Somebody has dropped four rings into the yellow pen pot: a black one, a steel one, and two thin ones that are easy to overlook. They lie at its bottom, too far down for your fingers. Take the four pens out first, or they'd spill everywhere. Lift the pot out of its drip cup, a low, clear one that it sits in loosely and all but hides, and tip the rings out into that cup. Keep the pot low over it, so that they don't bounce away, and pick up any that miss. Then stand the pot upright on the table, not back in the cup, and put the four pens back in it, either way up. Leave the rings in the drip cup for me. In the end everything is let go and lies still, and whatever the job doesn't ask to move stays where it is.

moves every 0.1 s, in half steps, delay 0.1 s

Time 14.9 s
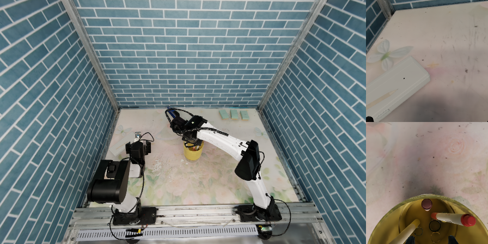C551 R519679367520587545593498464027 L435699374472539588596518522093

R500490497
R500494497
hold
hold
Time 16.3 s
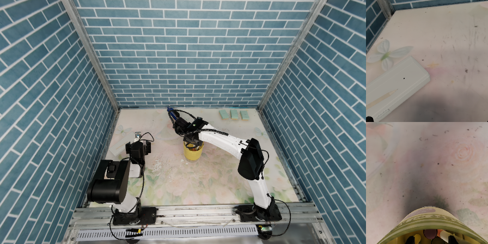C551 R521687371517586548594499467027 L435699374472539588596518522093

R506528506
R504522504494500497500
R506518503494500497489
R506518503494500500489
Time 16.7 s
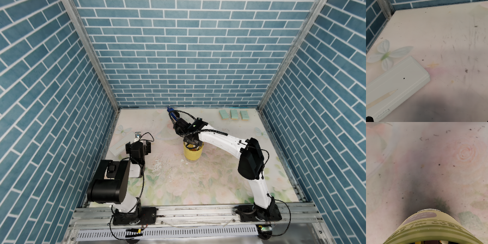C551 R521689372517586548595499468025 L435699374472539588596518522093

R504518504494500500493
R504518504
R504516501
R501516499
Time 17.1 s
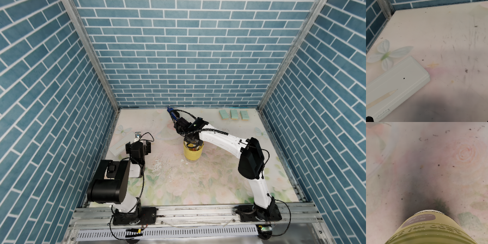C551 R521689373517587547595499467017 L435699374472539588596518522093

R500514497497500497482
R501514499497500497482
R501514499498500496490
R501512499498500496490
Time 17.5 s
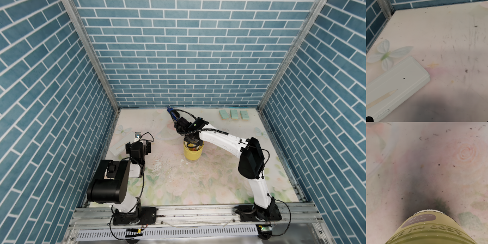C551 R521689373516587547595500468010 L435699374472539588596518522093

R501512499498500496490
R501512499
R501512499
R501512499
R501510499
R501510499
R503510500
R503510500
R501510499
R501510499
R501510499
R501510499
R501510499
R503510500
R505486489496502496490
R508460477494504494490
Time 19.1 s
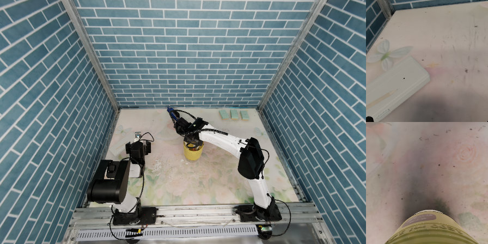C551 R521689373517587547595499468010 L435699374472539588596518522093

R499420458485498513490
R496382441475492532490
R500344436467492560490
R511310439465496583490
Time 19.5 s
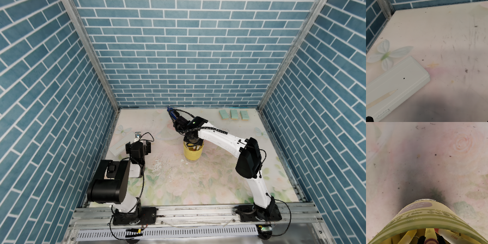C551 R520686369515591538595498469010 L435699374472539588596518522093

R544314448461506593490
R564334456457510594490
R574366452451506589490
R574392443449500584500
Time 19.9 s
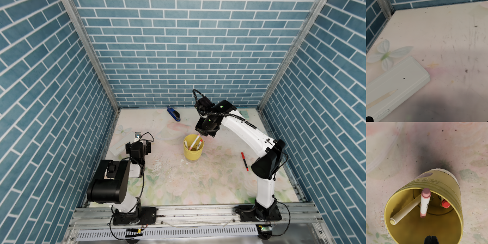C551 R530665367479596520587527458000 L435699374472539588596518522093

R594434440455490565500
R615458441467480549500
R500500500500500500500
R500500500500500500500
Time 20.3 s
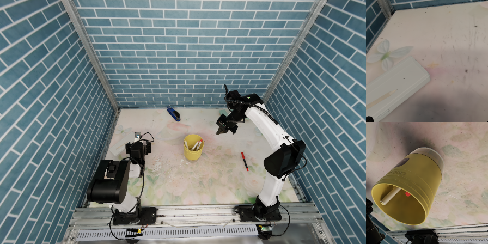C551 R549664365459591498576533444000 L435699374472539588596518522093

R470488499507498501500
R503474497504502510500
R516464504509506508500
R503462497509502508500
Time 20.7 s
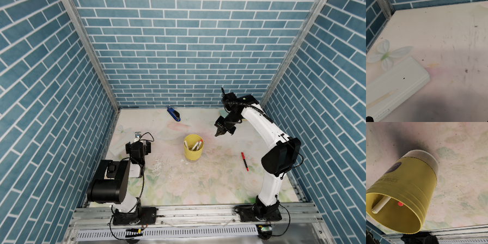C551 R547668366461592495578530444000 L435699374472539588596518522093

R498462493509500508500
R496460493509500508500
R484462499526480508500
R475462506544460509500
R461466506560434507500
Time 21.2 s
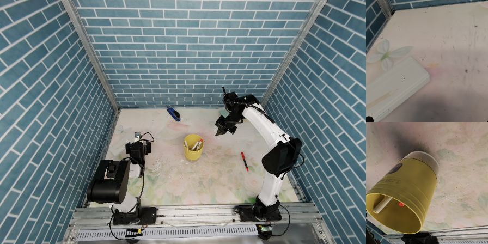C551 R547667366460592498579533447000 L435699374472539588596518522093

R448478505568418504500
R441488507572408503514
R438490510576404501506
R438486513582402501507
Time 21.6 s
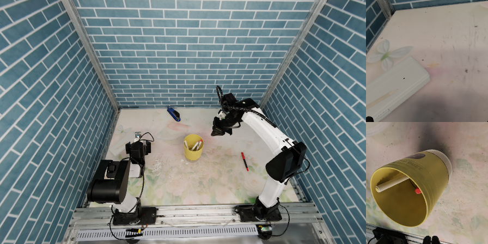C551 R540666365457590506590544490005 L435699374472539588596518522093

R437482514585400501500
R438478513586400500510
R437478514589402500507
R437478514590402498510
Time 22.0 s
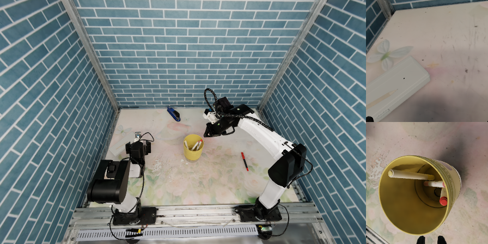C551 R531667364452587513580537547012 L435699374472539588596518522093

R435478513592404497507
R441478515585416498511
R444482515575428500508
R454502517550454500506
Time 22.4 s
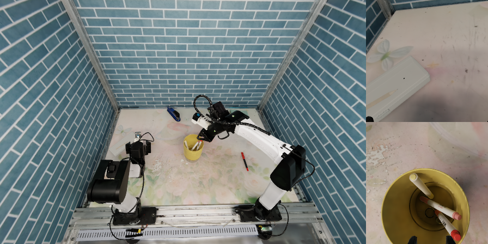C551 R523669364446582520549512586025 L435699374472539588596518522093

R459520519527474501500
R471516516514488503500
R479512513507494501500
R485508510504496501500
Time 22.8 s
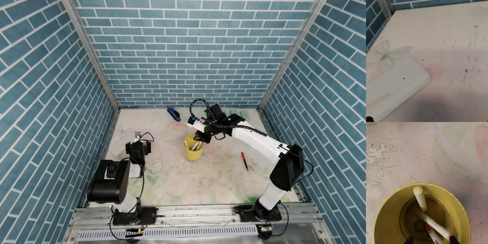C551 R519671365444579522537500593029 L435699374472539588596518522093

R487504507
R487504507
R487502507
R489502506
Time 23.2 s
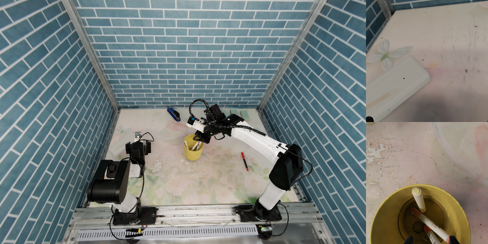C551 R519672366444579523536499593029 L435699374472539588596518522093

R492500503
R496496502
R499496501
hold
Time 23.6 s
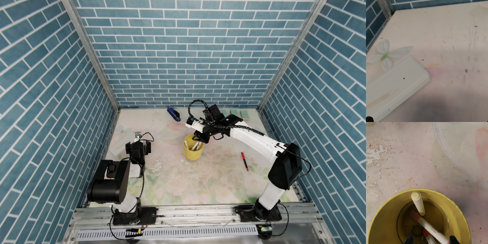C551 R518672366443579523535498594029 L435699374472539588596518522093

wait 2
R481494493503486503500
R463490489506472503500
R453534494501478499500
R453578497494490494500
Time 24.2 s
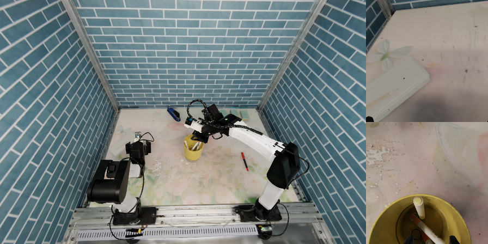C551 R515672366441578521530496595029 L435699374472539588596518522093

R465592499491498492500
R475582503493502493500
R483552509496504496500
R489530509
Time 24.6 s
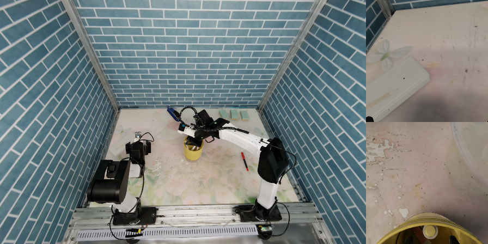C551 R508685366443581516524498597029 L435699374472539588596518522093

R492522506
R492522503
R496520502499504499490
R499520501497504497490
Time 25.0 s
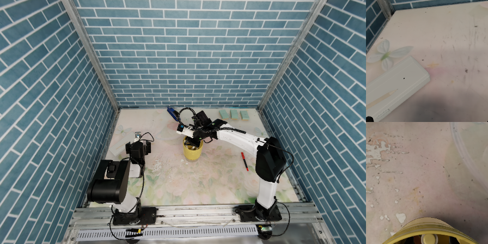C551 R507686367443581516525498597027 L435699374472539588596518522093

R501516499497504497494
R501516499497504497500
R501512499
R501512499
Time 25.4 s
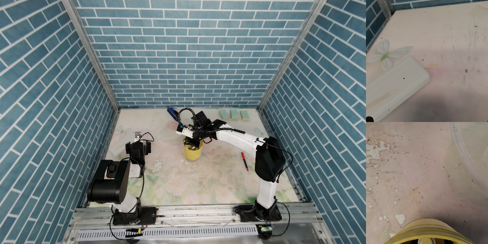C551 R507687367443581517525497597020 L435699374472539588596518522093

R501512499
R501510499
R501506499
R500502500
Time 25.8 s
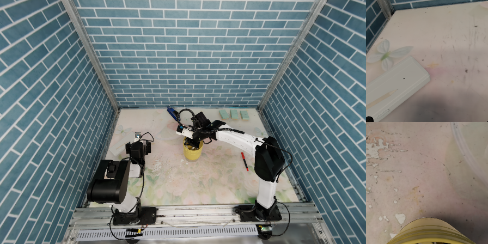C551 R507689366444581516526498597020 L435699374472539588596518522093

hold
R500500500500500500480
R500500500500500500480
R500500500500500500489
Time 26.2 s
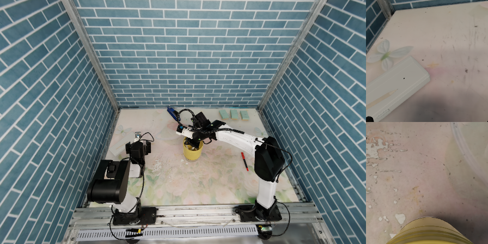C551 R507689367444581517526498596011 L435699374472539588596518522093

R500500500500500500489
R500500500500500500489
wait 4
R501458499500498511490
R500416497502496521490
R522402483496498524490
R542388468493500524490
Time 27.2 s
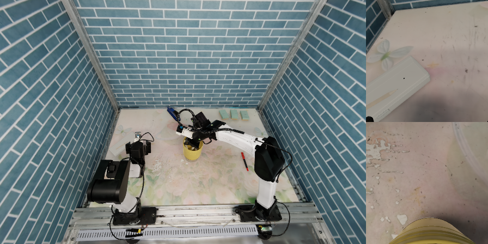C551 R506688366443581515526500597011 L435699374472539588596518522093

R545360476478512529490
R538354484461524529490
R537376499440536531490 L525500497489512503500
R544398506424542530490 L551500493479526505500
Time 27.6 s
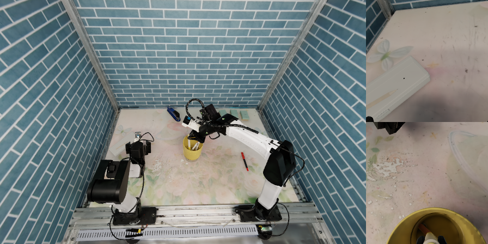C551 R511670366434574514533512594011 L436700373473540588596518522093

R560426507412546532490 L583482488473540508500
R564440509403546532490 L599464487472550509500
R567446503402544533490 L611456479469556509500
R565438501402542536490 L615462469463558512500
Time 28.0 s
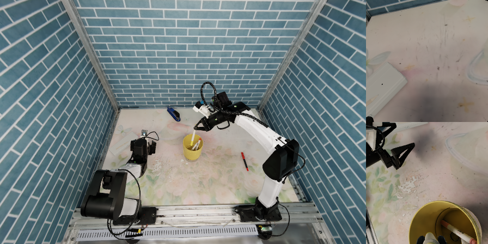C551 R520659371425566507550549572011 L447694373487546588598522503093

R573444490402540533490 L621466461458562512486
R579452481399538530490 L623466452455566512486
R598492467405538509490 L629470446451570511479
R614528459411536489490 L635474441445574511486
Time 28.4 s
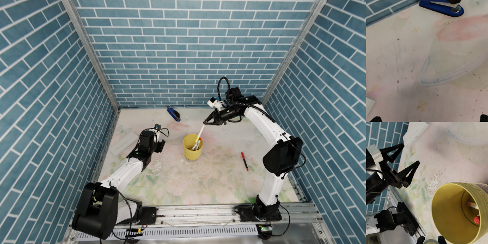C551 R533654374418557499554579530011 L467683371511557581592524470077

R625564445427526466490 L642468436444578510479
R630590434438516452490 L646468432444580510486
R634610427452502435490 L648472426444584510479
R639620425462492424490 L651476423446586510485
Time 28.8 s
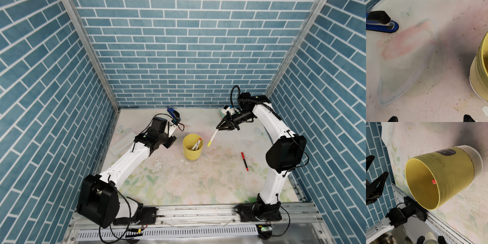C551 R551664371426567491568573494011 L490672367536572559573518434051

R639626439474480420490 L646490452456580508478
R640630452483472417490 L641502477466572506485
R635636458484462413490 L590536484473546505493
R628638459485454408490 L546560481477524506500
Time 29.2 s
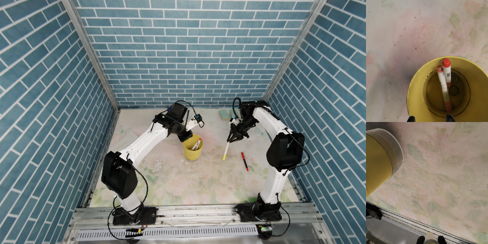C551 R569684364458588478591542491011 L515668366551581530542507410026

R597634463484452424490 L509552470483510506500
R567630468485456438490 L501530479489506503500
R542606485489468462490 L501518484492506503500
R528584499494482477490 L501516487493504502500
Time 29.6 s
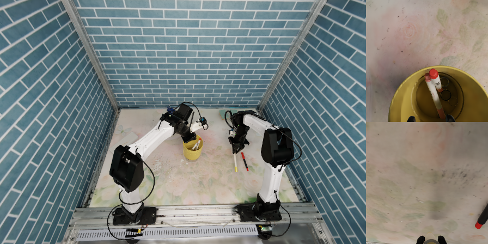C551 R581706358496593464599508508011 L518673365550583523537503407026

R523556502497490489490 L501514487493504502500
R520550505498492493490 L501516487493504502500
R520542502500496492490 L501514487493504502500
R516532507500498492490 L501514487493504502500
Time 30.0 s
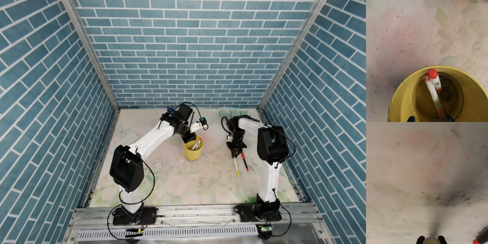C551 R582714356502591459599503512011 L518673365550583523537503407026

R516520510504498493514 L500510492
R516516512504498493513 L500504494
R514512511504498493511
R513500493496500496500
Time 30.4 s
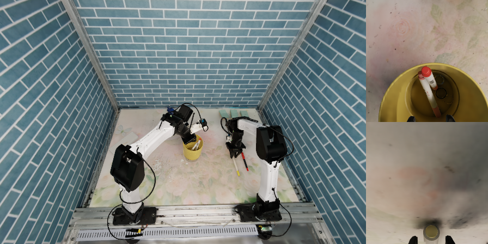C551 R582718359503593463599501512023 L518675363550584520535501406026

R512494484493500496500
R510492484491500497500
R507452487494500497500
R503414491497500500500
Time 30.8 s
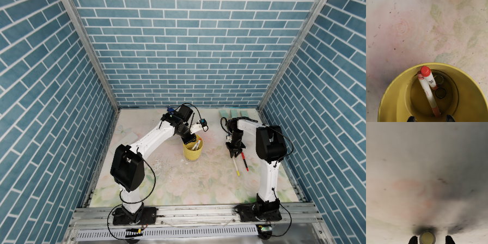C551 R583718359505593464599500513023 L518675363550584519535500406026

R501412496497500500500
R501422496
R501444490
R503462489
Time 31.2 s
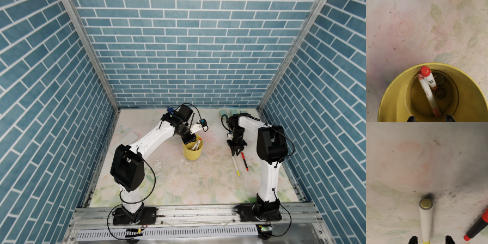C551 R583711358505592461599500513023 L518675363550584519535500406026

R501470496
R501472499
R500474500
R500474500
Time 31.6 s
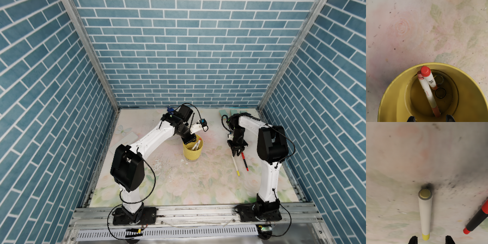C551 R583710357506591460599499513023 L518675363550584519535500406026

R500476503
R500484503
R500492503
hold
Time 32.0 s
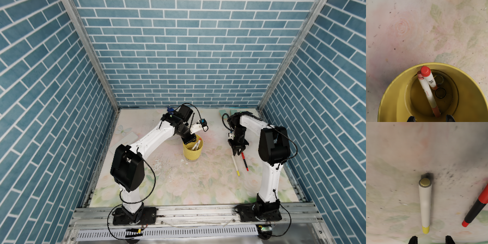C551 R583707357505592461599500513023 L518675363550584519535500406026

hold
hold
hold
hold
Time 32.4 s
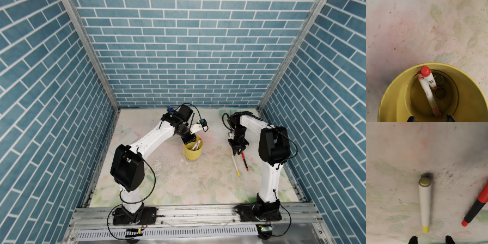C551 R583706357505592461599500513023 L518675363550584519535500406026

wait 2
L517508514497482492500
L532514525493466485500
L540536525491464486500
L541554523491468489500
L534556522494478494500
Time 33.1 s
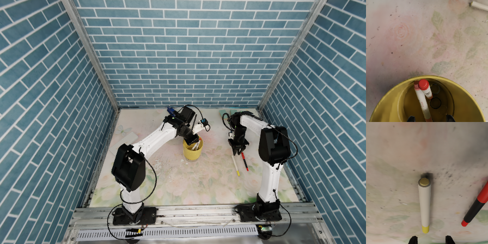C551 R583706357505592462599500513023 L523678364552583521544495410026

L527548523497484497500
L520530525501490496500
L515522522503492497500
L509518517503494497500
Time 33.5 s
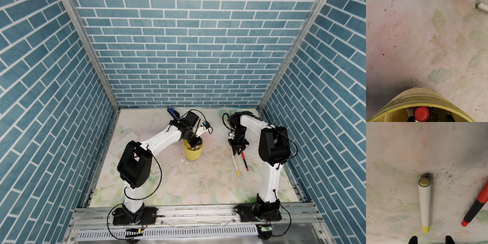C551 R583706357505592462599500513023 L527685365552583520549491413026

L507516513503494500500
L506514511503494500493
L504510510503496500493
L503508511503496500495
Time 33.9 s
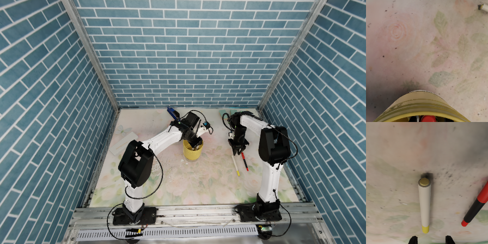C551 R583706357505592462599500513023 L527687365552583521549491414022

L502508510
L502506510
L502506510
L502506510
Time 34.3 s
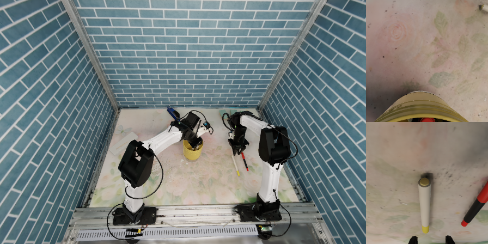C551 R583706357505592462599500513023 L528687366551583522550491414019

L502504507
L502502504
hold
L500498500500500500481
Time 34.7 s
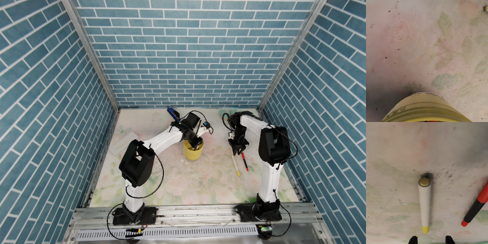C551 R583706357505592462599500513023 L528688367551583523551492414019

L500498500500500500481
L499500499499500499491
L499500499499500499491
L499500499499500499491
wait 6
L501498496
L501498496
hold
hold
hold
L497462492500502497491
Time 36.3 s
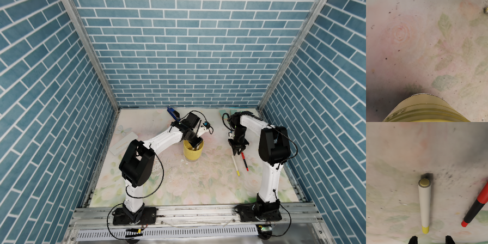C551 R583706358505592462599500513023 L528688367551583523551492414009

L493424485500504494491
L481390479497502492491
L473356479501500487491
L469340486494486483491
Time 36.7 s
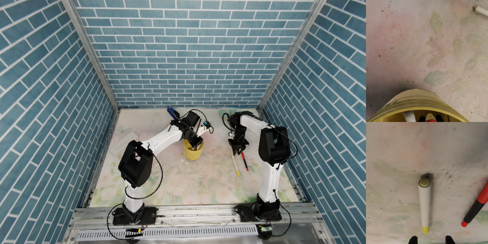C551 R583706358505592462599500513023 L528682364553583519549488414009

L467346488483474483491
L456364494463458481491
L440384496446446478491
L419406495432440476491
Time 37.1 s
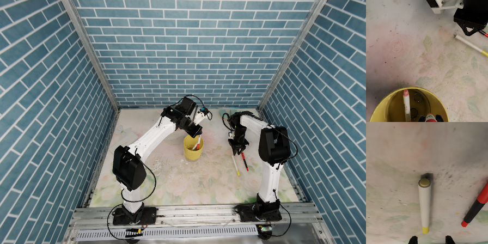C551 R583706358505592462599500513023 L525658364561577520557476422009

L411422492423438473491
L403458477416442480491
L399480464413446486491
L387534456424456513491
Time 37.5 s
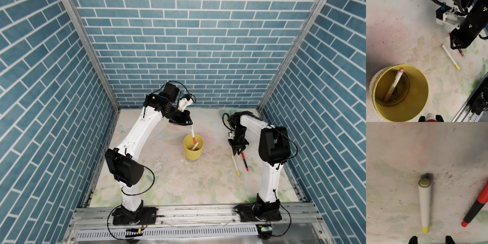C551 R583706358505592462599500513023 L510644366566574516571446455009

L376580453433466535491
L377614449444482552491
L377634449450492563491
L380644457463506567491
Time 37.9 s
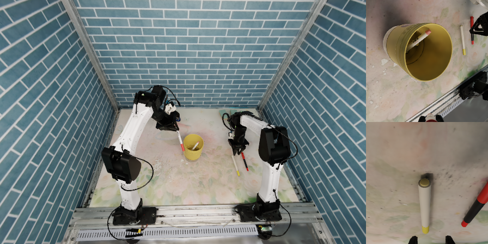C551 R583706358505592462599500513023 L494654361555584502583446487009

L383644468472514567491
L385646473476522566491
L386646480479528566491
L395650482479536563491
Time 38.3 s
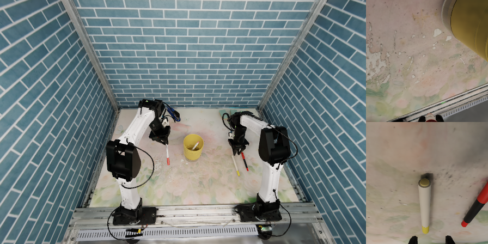C551 R583706358505592462599500513023 L480677355528594483595470492009

L401652482477542561491
L428644486478538549491
L452636490482534539491
L470606502491526524491
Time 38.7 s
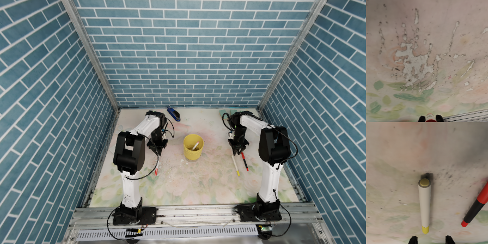C551 R583706358505592462599500513023 L469702351501594466598492481009

L483584509496520516491
L483558509497514511491
L482552507499512510491
L483546509500508511491
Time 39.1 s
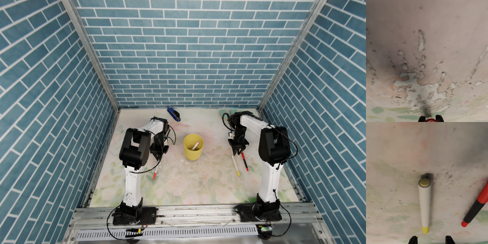C551 R583706358505592462599500513023 L468713349495592461597495476009

L483538512503506511491
L486528517507506510515
L486524517507506510515
L485522516507506510512
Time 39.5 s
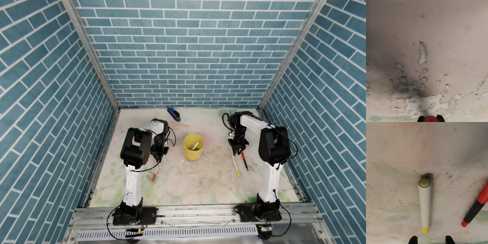C551 R583706358505592462599500513023 L468716350495592461597495476017

L483510500500504511500
L483504492495504511500
L484502490493504510500
L503456491496506499500
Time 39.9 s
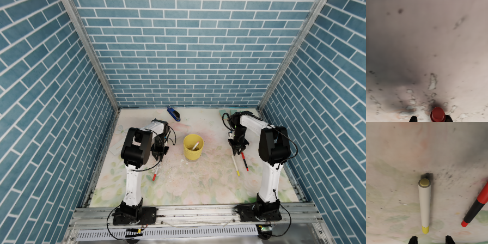C551 R583706358505592462599500513023 L467718352493593465597498475023

L517408494500508486500
L544366501515516473500
L562336507532520461500
L586324508543528452500
